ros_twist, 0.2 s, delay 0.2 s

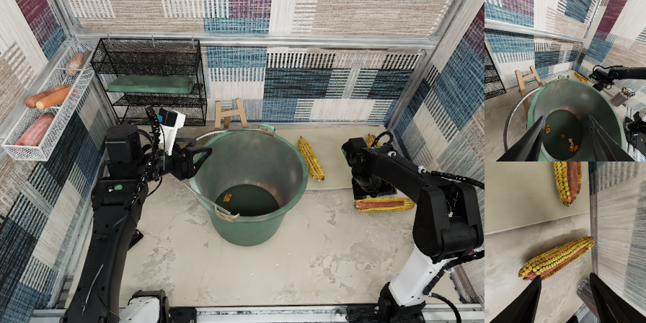R 341 -351 98, 13 -57 -81, -15 -82 55, 71. L 315 183 353, 63 -74 -24, -70 -67 26, 59. Camera -147 94 885, 62 -2 -79, -2 -100 1

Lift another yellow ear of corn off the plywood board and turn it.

right_twist: {linear: {x: -0.010, y: 0.027, z: -0.028}, angular: {x: -0.36, y: -0.97, z: -0.61}}
right_gripper: {position: 0.072}
left_twist: {linear: {x: 0.000, y: 0.000, z: 0.000}, angular: {x: 0.00, y: 0.00, z: 0.00}}
left_gripper: {position: 0.059}
